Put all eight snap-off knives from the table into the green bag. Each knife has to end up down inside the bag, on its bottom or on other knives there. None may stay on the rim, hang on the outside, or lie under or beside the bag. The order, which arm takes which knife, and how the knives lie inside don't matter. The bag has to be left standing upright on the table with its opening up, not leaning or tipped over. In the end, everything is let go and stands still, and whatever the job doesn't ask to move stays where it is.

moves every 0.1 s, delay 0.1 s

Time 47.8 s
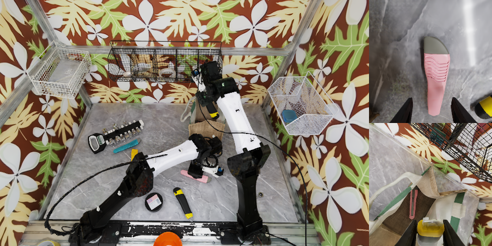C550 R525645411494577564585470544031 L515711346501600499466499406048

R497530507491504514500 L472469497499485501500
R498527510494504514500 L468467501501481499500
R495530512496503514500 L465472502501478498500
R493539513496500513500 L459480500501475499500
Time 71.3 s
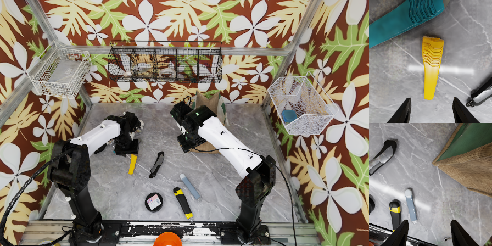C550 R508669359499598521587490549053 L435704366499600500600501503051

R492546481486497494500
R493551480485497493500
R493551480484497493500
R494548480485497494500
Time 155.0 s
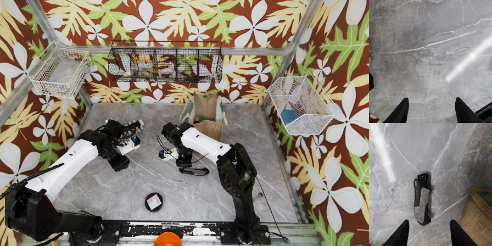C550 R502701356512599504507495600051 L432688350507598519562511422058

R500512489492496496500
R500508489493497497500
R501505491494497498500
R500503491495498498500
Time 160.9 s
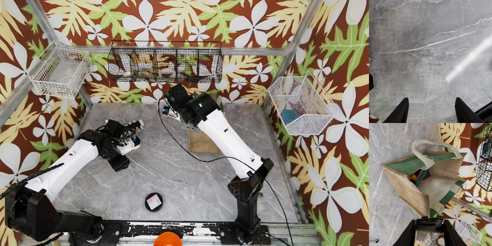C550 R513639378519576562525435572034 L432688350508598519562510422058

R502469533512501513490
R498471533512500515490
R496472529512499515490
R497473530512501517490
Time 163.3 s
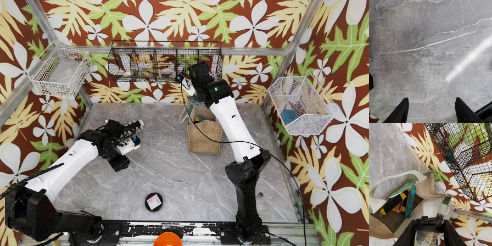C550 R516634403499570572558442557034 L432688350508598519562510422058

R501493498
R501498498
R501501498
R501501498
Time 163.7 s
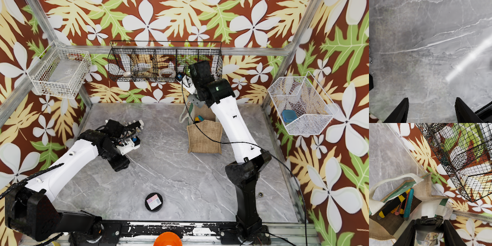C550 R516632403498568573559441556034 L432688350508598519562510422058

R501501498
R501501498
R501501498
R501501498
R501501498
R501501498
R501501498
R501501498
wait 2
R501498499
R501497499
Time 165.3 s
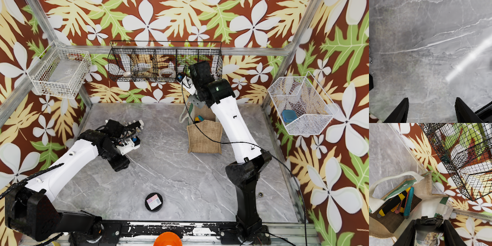C550 R516632403499569573559441556034 L432688350508598519562510422058

R501507506498504507505
R503515512496508513500
R504524517493511518500
R505533521490513521500
R503541522487514522500
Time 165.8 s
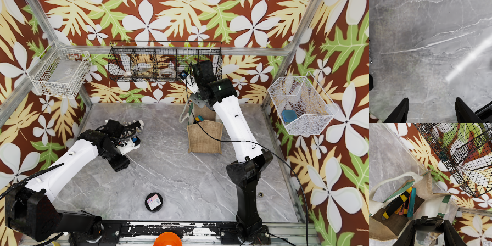C550 R519633404497570572568449552034 L432688350508598519562510422058

R500550523485514522500
R499556523483513522500
R500556520483512521500
R500558518484510519500
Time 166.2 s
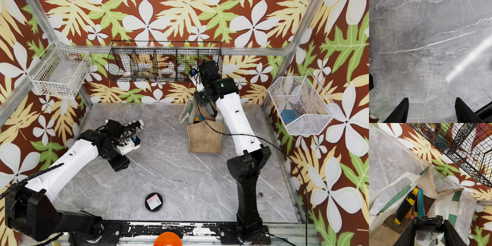C550 R523642409494576565584468545034 L432688350508598519562510422058

R498561517485508517500
R494562519488505515500
R492559521492502514500
R490557522496500513500
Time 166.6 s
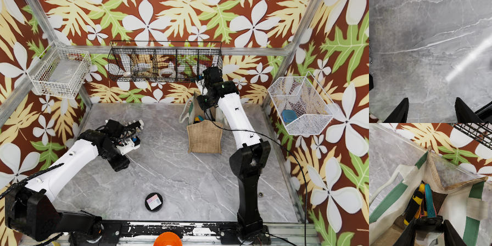C550 R526657412488583555591486540034 L432688350508598519562510422058

R490555522499498511500
R490535518501498509500
R489524517504496508500
R490522517506496508500
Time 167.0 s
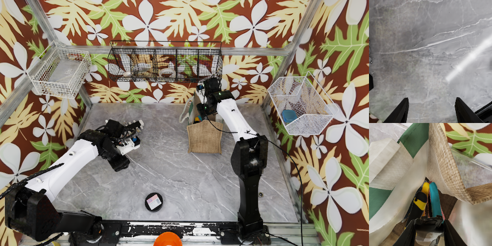C550 R525673415483584551591494541034 L432688350508598519562510422058

R492530513504495507500
R494528509503495506500
R494511509505496505514
R494501509505497504511
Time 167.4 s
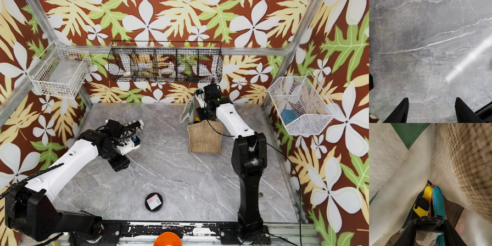C550 R524682417478583552590497543036 L432688350508598519562510422058

R496497507504497504507
R497498503502497503500
R501483500499505502500
R505468498497512502500
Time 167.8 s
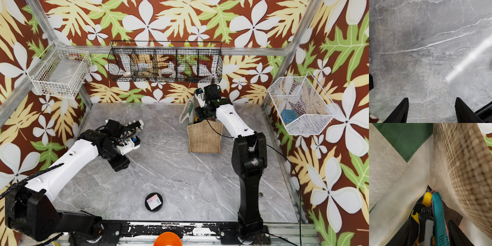C550 R523682419477580555590497543046 L432688350508598519562510422058

R507450494498516502500
R509445490498517502500
R508453482499511503500
R505454479500504503500
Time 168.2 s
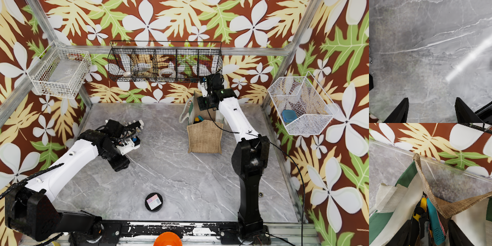C550 R526663421481577561595498531046 L432688350508598519562510422058

R500454481505494504500
R496449487509487505500
R494456491511484504500
R494462495511483504500
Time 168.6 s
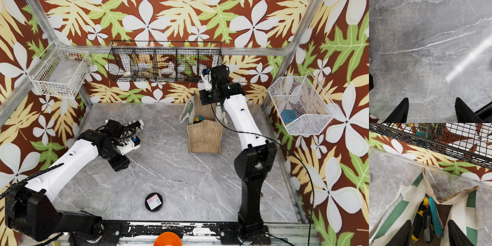C550 R526648416477571566594499535046 L432688350508598519562510422058

R495479498507488502500
R494489501504492502500
R493494501502495501500
R494496502502496501500
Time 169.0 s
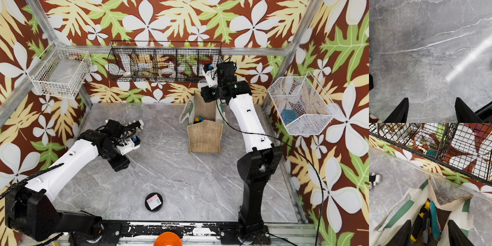C550 R526641415469567568590498543046 L432688350508598519562510422058

R495497502501497501500
R496500502
R496500502
R498504502
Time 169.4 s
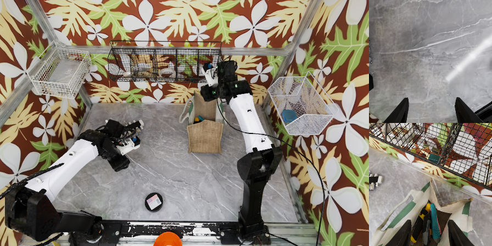C550 R525639415467565568589497545046 L432688350508598519562510422058

R499506502
R499506502
R500506502
R500506502
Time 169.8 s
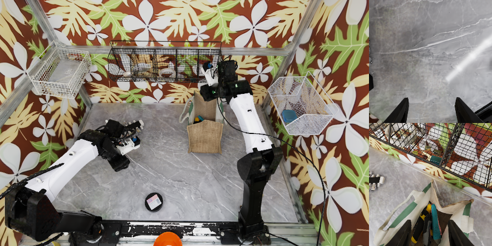C550 R525639415466565568589498546046 L432688350508598519562510422058

R500506502
R500505502
R500503501
hold
hold
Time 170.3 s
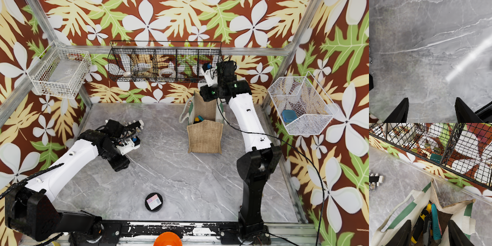C550 R524640415466566567589498546046 L432688350508598519562510422058

hold
hold
hold
hold
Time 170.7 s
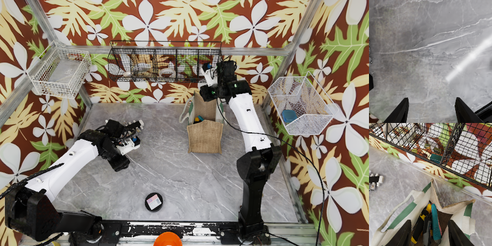C550 R524640415466566568589498546046 L432688350508598519562510422058

hold
hold
hold
hold
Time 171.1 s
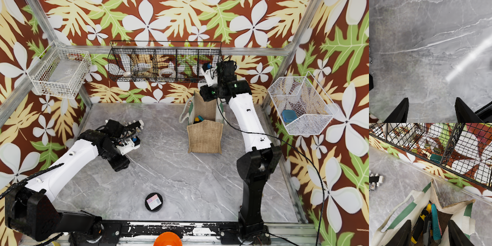C550 R524640415466566568589498546046 L432688350508598519562510422058

hold
hold
hold
hold
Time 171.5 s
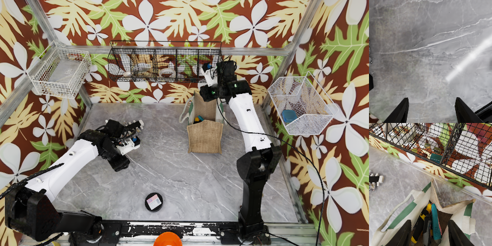C550 R524640415466566567589498546046 L432688350508598519562510422058

done
